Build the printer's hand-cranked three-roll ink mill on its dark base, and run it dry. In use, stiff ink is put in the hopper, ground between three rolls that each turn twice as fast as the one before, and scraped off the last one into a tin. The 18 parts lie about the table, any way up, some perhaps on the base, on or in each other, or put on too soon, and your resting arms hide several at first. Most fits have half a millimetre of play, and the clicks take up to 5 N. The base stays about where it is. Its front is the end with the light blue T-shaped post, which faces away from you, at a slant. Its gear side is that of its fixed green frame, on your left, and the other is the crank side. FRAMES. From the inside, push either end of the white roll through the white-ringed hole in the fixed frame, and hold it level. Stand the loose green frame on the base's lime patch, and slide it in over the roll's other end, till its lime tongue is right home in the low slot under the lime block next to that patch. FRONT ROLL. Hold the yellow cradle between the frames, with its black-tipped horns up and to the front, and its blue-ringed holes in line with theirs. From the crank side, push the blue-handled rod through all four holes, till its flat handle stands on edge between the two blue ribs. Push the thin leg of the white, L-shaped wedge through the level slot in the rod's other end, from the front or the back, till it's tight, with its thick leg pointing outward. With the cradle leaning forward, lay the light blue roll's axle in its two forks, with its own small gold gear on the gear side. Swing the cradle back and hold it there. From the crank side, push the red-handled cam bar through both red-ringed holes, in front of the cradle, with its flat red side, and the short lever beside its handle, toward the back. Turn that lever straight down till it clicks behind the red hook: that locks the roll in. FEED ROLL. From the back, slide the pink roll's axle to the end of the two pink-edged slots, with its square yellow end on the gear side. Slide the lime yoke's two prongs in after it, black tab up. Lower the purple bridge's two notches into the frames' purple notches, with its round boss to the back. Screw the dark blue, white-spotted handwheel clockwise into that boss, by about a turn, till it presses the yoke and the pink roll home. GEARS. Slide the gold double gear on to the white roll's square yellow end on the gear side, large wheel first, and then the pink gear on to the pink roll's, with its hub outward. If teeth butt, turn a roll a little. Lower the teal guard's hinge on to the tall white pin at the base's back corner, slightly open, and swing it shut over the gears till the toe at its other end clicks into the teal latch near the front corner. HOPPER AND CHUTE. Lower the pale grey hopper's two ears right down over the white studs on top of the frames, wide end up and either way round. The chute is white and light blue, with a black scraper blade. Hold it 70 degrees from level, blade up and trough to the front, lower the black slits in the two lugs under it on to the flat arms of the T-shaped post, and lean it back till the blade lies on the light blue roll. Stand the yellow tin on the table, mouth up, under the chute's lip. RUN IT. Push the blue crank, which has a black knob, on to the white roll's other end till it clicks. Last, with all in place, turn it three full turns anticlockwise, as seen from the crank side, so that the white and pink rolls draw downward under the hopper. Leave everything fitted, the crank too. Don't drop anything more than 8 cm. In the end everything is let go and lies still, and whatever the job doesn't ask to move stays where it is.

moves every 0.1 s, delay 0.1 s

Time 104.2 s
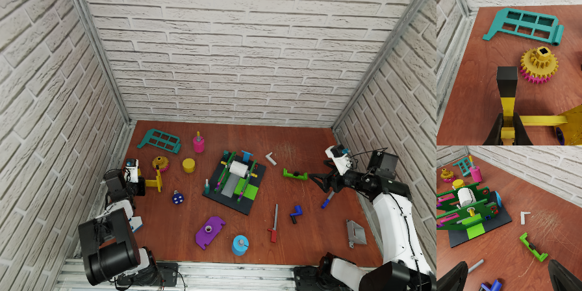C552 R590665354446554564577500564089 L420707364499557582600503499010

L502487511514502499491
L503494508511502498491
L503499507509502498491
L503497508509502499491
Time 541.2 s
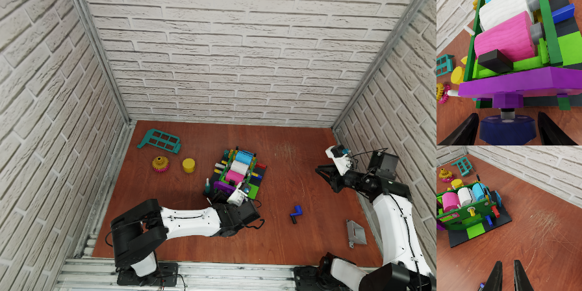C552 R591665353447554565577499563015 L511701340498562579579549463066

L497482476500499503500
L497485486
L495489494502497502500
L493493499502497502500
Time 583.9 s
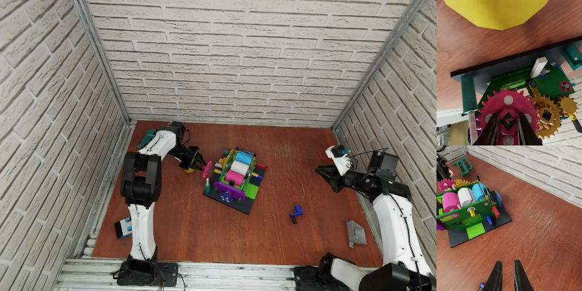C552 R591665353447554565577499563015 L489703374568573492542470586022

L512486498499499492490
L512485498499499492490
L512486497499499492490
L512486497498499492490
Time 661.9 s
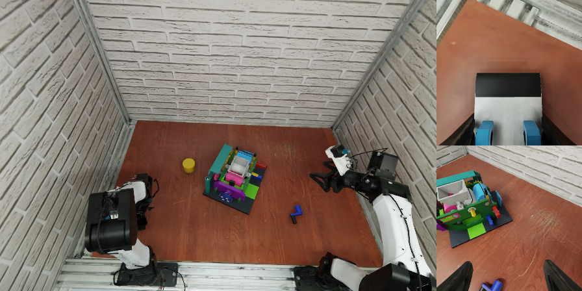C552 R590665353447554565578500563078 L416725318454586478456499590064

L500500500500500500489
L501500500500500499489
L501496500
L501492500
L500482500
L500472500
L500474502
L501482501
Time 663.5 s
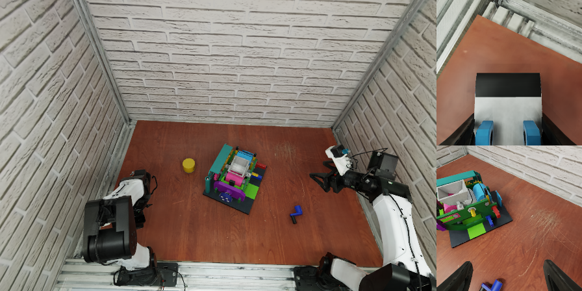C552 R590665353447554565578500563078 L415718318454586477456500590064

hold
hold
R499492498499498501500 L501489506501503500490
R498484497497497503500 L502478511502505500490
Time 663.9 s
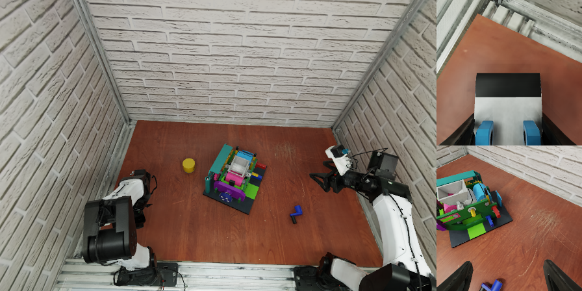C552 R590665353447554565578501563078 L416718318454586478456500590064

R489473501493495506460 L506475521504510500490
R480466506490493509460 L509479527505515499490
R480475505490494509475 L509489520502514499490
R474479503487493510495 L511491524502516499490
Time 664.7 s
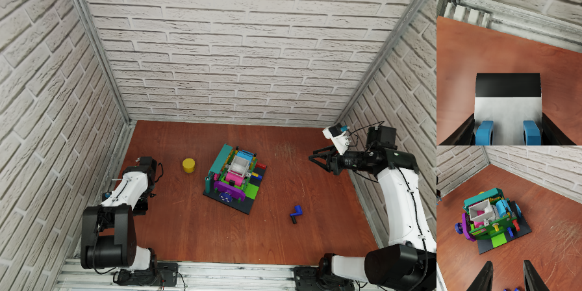C552 R580649357433555550568520570035 L420708332453588496479494598064

R473484502485495508500 L514490534508516500490
R469485500483495508500 L516488537509517500490
R466486498481495509500 L519486539509519500490
R471488499484495507500 L517487535509516501490
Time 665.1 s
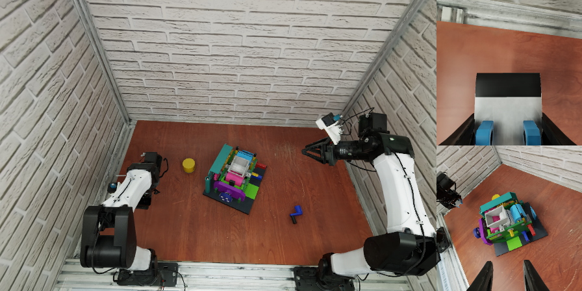C552 R572644359426555538562534571035 L425705340454588507496490599064

R467493499484495506500 L519486536510517501490
R464498498483496506500 L520485536510517501490
R465499500485497505500 L520485534510516501490
R467505501489498504500 L524481538511518500490
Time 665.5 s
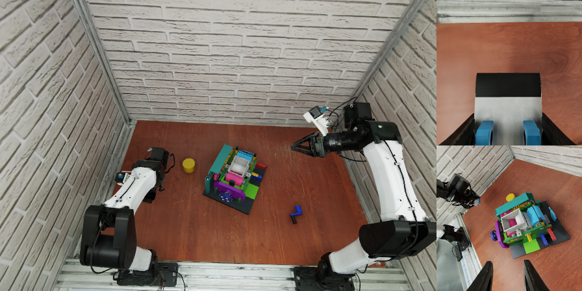C552 R561641359421555526555547569035 L430702347455588519513486598064

R474509504493501502500 L527480540512520501490
R481509506496501501500 L524482535511517501490
R488507506 L527481536512517501490
R496502507 L529479536512518501490
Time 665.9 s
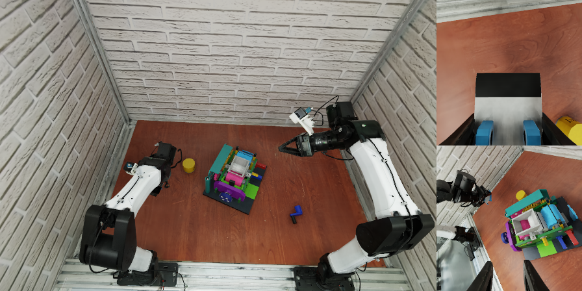C552 R552643359418554519552555566035 L437698355459586531530480593064

R499503506 L526481533512516500490
R499503504 L530479534513517501490
R499504504 L533479535513519501490
R499504503 L530479532513516501490
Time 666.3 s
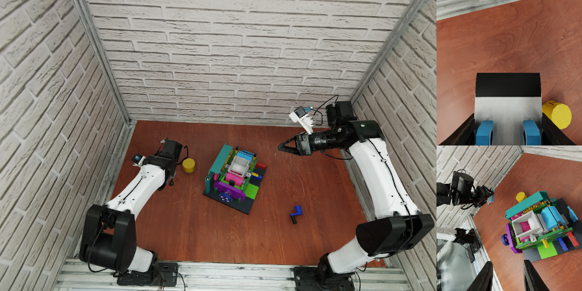C552 R552642360418554520552555565035 L444694361464584542546476586064

R500504503 L533476533514517500490
R500504503 L536476533515518501490
R500503502 L533478530513516500490
R500503502 L537476531515517500490
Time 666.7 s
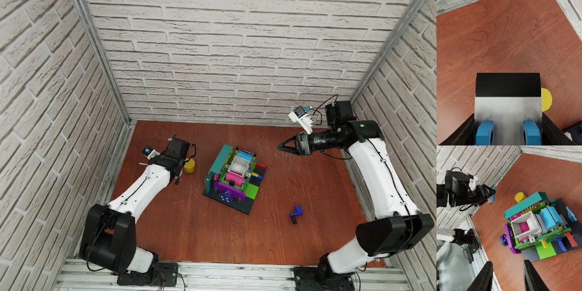C552 R552643360419554521553554565035 L453690366471580553560472575064

R500502501 L539474531516518501490
R500502501 L534477528515515500490
L539475528515517500490
L542473528516517500490
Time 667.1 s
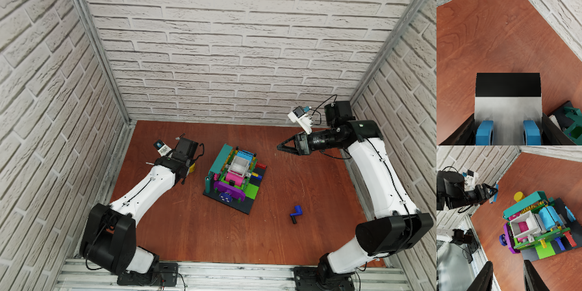C552 R552643360419555521553554565035 L462687370479576562572469562064

L538474526516515500490
L543474525517517500490
L544474524517517500490
L539476522515515500490
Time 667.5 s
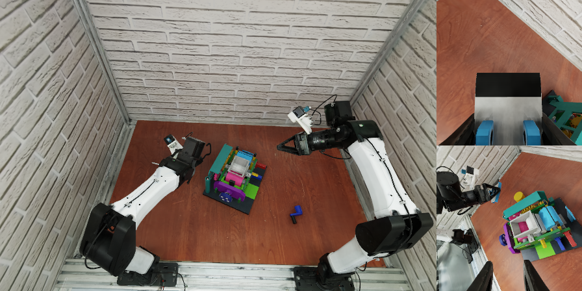C552 R552643361419555521553554565035 L472682373488569571582466547064

L544476519516516500490
L547474519517517500490
L542475517517515499490
L545474515518515499490
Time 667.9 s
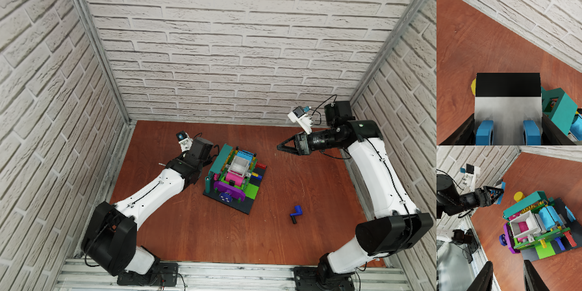C552 R552643361419555521553554565035 L482678375498563578589466530064

L547474513519516499490
L542478511516514498490
L543480508517515499490
L545481506518515499490
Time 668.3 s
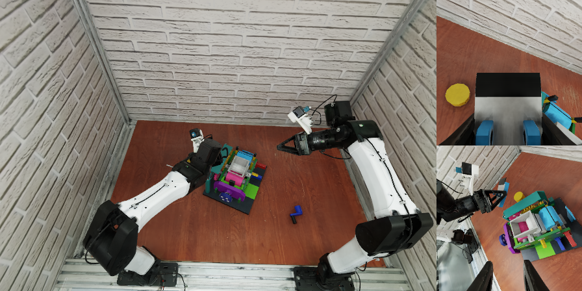C552 R552643361419555521553554565035 L494673376510554583593465512064

L540483505516513499490
L545481501517515499490
L545477499519515499490
L539479499517513498490
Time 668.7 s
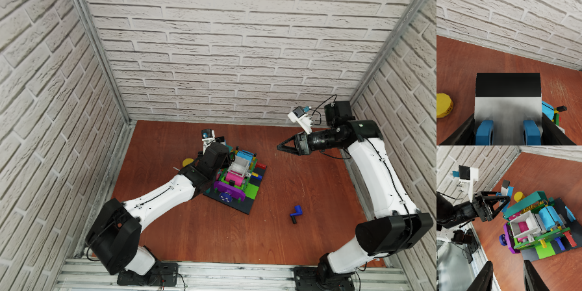C552 R552643361419555521553554565035 L504670375520546586595468495064

L543478495518514497490
L543476493520515497490
L539478494518513497490
L541475490519514497490
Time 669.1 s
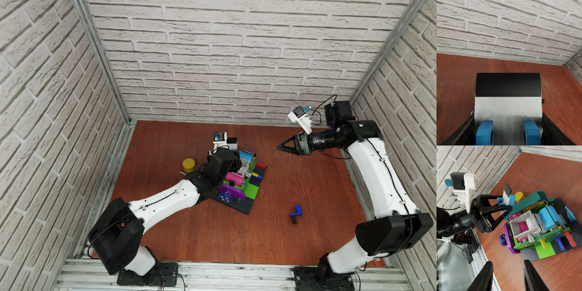C552 R552643361419555521553554565035 L514667372531537588594473479064

L542472487521514496490
L537474487519512495490
L536474486518512495490
L531474488517510494490
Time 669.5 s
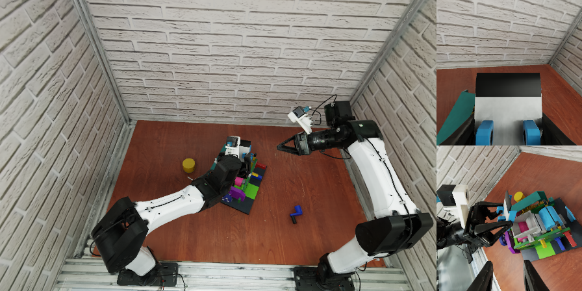C552 R552643361419555521553554565035 L524664367542527587591478463064

L529475488517510494490
L526478488515509494490
L521481491513507494490
L519482495511506494490
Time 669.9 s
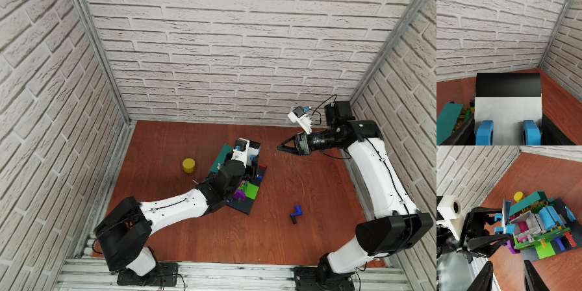C552 R552643361419555521553554565035 L531660364548518586587483455064

L518484497510505494490
L518485498509505494490
L518483498509505493490
L518480499509505492490
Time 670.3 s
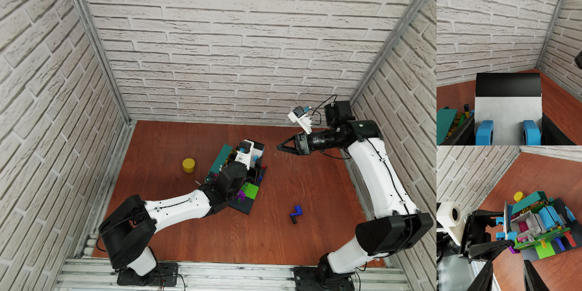C552 R552643361419555521553554565035 L534660364550516585586487451064

L519477499510505491490
L517476499509505491490
L515474498509504490490
L512473498508504490490
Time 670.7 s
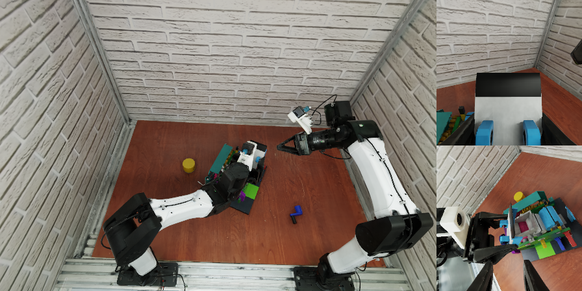C552 R552643361419555521553554565035 L536661364552515584585489449064

L511474498508503490490
L511476498507503491490
L511477499507503491490
L509478499506503491490
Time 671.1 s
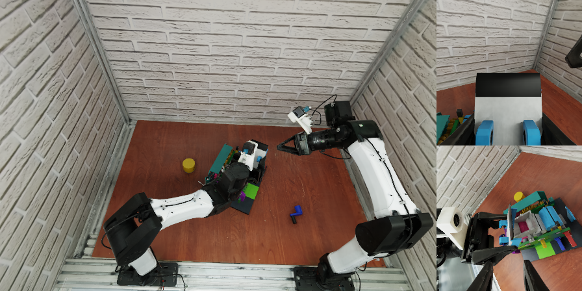C552 R552643361419555521553554565035 L537660364553513584585488449064

L506481499506502492490
L503485499504501494490
L501488500503500495490
L500493500502500497490
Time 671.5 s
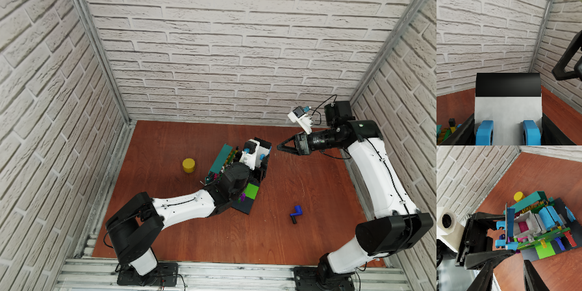C552 R552643361419555521553554565035 L539656363555507583583486446064

L500497501
hold
L500502500
L499503500
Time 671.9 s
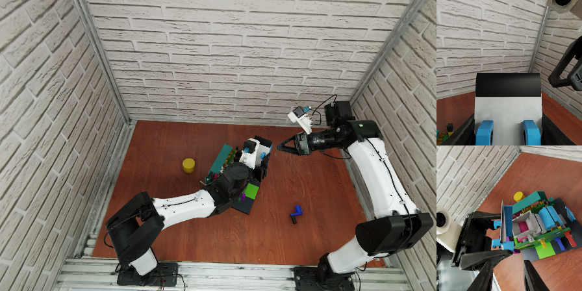C552 R552643361419555521553554565035 L539654363556503583582485446064

L499502500
L499502500
L499502500
L499502500
L499502500
L499502500
R494503502 L499502500
R489505503 L499502500
R486507504 L499502500
R489504506
R493503507502502499500
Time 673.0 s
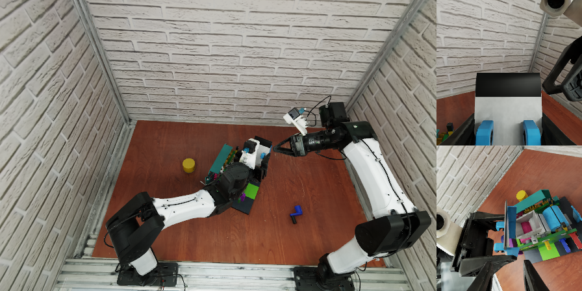C552 R548645360418555518552556565035 L539654363556504583582485446064

R494503508503502499500
R494505508502502498500
R495504507502503498500
R496503507503503498500
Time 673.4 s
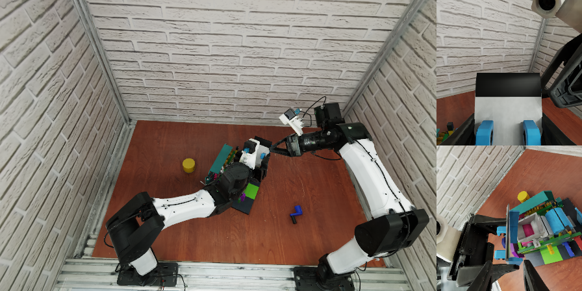C552 R546646361418554518551556565035 L539655363556504583583485446064

R496504507502503498500
R498502506503503498500
R500499505503502498500
R502499505503502498500
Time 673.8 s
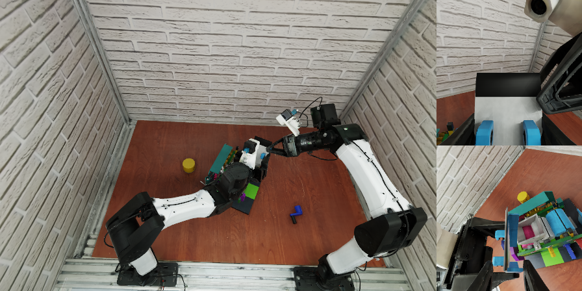C552 R544648361418554518551556565035 L539655363556504583583485446064

R502498504503502498500
R502498504503502499500
R502498504503502498500
R502498503502502499500
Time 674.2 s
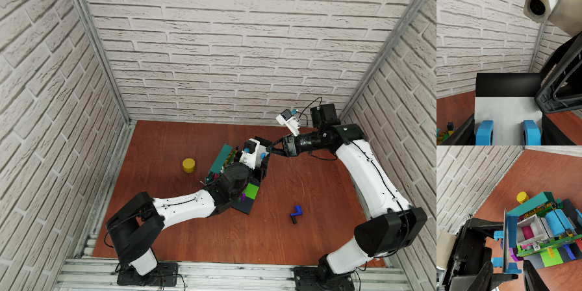C552 R544648362418554519552555565035 L539655363556504583583485446064

R501498502
R501498501
R501497500
R500498499501500500473
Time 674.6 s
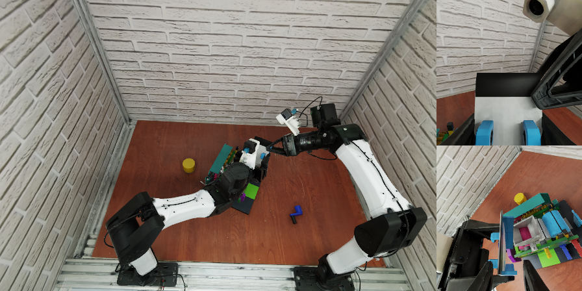C552 R544648363419555520553554565035 L539655363556504583583485446064

R500498498501500500473
R500498498501500500486
R500498499501500500492
R500498499501500500492
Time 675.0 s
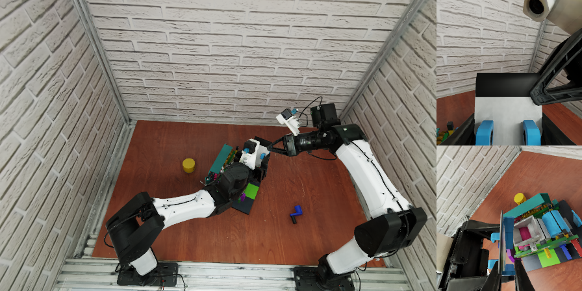C552 R544648363419555520553554565017 L539655363556505583582485446064

R500498499501500500492
R500498499
R500498499
hold
